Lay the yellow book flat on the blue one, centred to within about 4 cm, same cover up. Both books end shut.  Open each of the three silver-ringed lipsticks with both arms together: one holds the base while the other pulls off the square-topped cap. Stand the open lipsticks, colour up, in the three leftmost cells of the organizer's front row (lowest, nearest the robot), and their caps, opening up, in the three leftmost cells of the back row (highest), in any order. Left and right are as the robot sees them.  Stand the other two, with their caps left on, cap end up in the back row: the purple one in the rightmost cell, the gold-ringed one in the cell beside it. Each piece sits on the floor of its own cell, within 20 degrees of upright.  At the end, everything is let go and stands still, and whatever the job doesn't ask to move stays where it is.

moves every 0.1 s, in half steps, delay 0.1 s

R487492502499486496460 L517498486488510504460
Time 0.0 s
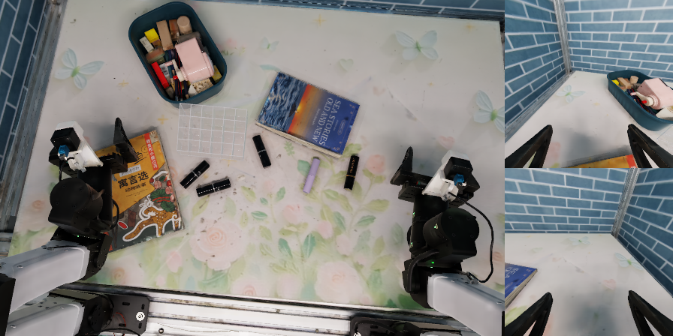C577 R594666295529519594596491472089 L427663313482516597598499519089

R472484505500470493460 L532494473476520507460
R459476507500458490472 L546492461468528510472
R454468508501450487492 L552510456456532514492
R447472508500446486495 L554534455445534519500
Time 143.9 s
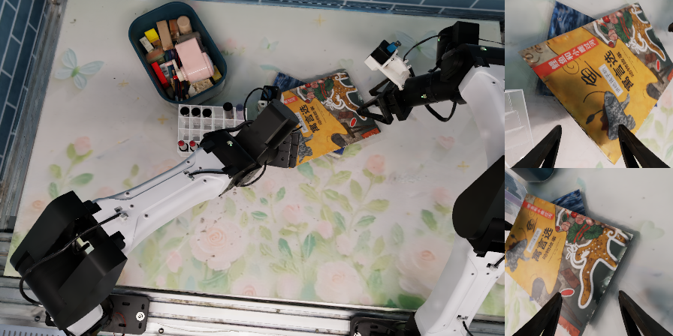C577 R568677330437576516558532575066 L519681307536585538593471477066

R495450489486498507500 L494398541516496499500
R488482476484498509500 L494428536516496499500
R487514470480498509500 L491464528513496501500
R488520476481498508500 L491480528511496502500
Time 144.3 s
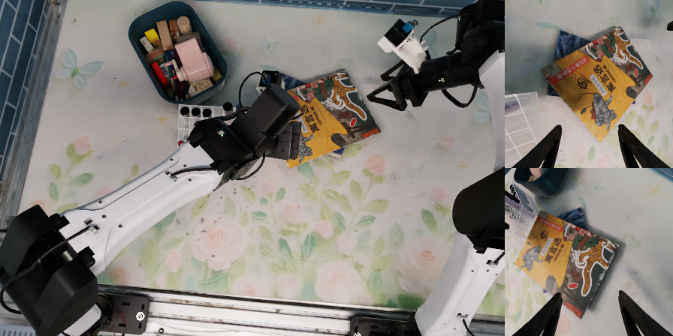C577 R569667332437576518558531575066 L519670308537584540593471476066

R487518482486498507500 L493478532513496501500
R489516488489498508500 L494476533513496501500
R490510492493500507500 L497476531512496499500
R491502497496500505500 L503478525510498498500
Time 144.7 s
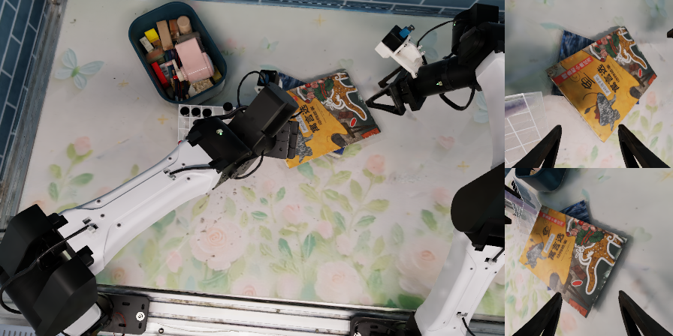C577 R569669330436576513557536574066 L518670310535584541593472476066

R493494500 L503486515506498498500
R496494501 L503494508
R497496502 L505494507
R498498504 L505496504
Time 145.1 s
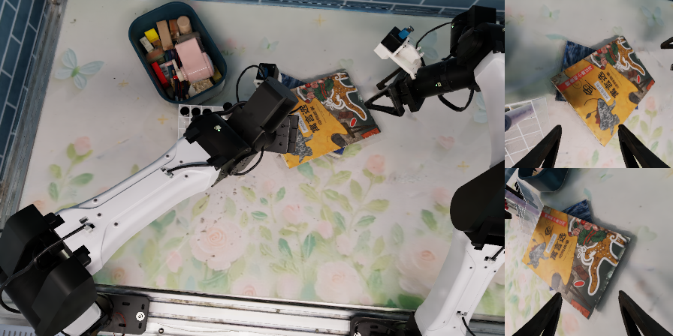C577 R568669329435575512557538573066 L518668312535583544593473476066

R498500501 L504500502
hold
L502504499
L500504500
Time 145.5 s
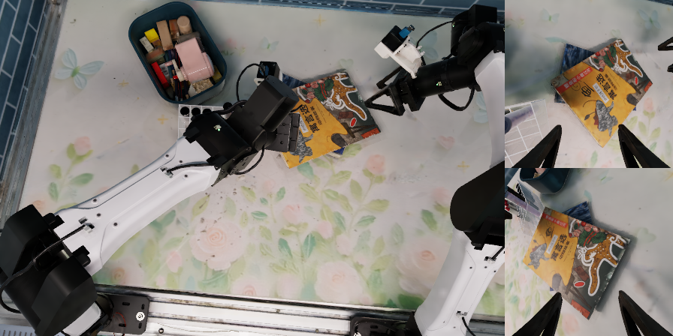C577 R568669330435575512557538573066 L518667312536582544593473476066

L499504498
L499504498
L500504497
L499504498
L499504498
L499504498
L500504497
L499504498
L499504498
L500504497
L499504498
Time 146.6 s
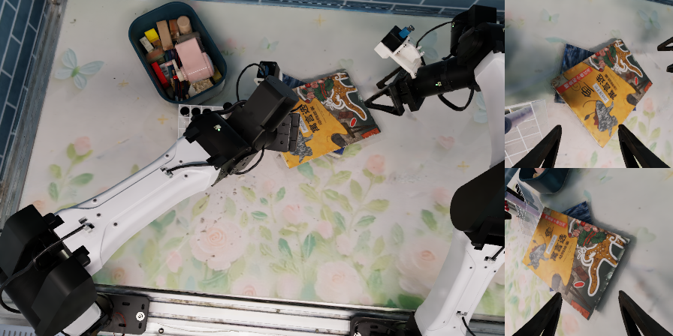C577 R568669330435575512557538573066 L518667312536582544593473476066

L499504498
L500504500
hold
hold
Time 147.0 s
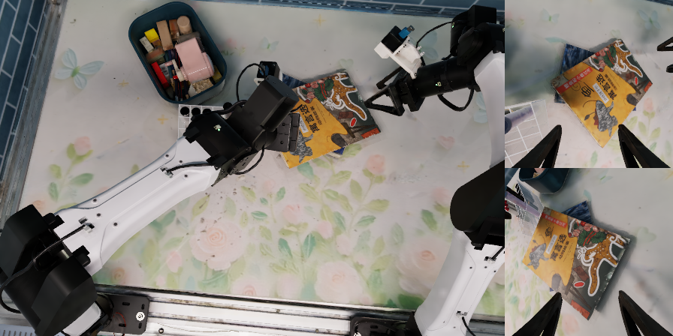C577 R568669330435575512557538573066 L518667312536582544593473476066

hold
hold
hold
hold
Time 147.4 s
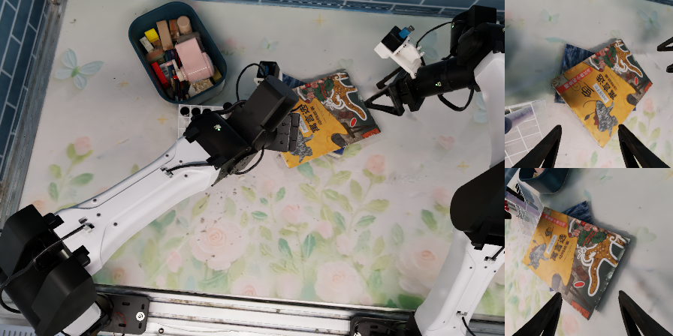C577 R568669330435575512557538573066 L518667313536582544593473476066

done
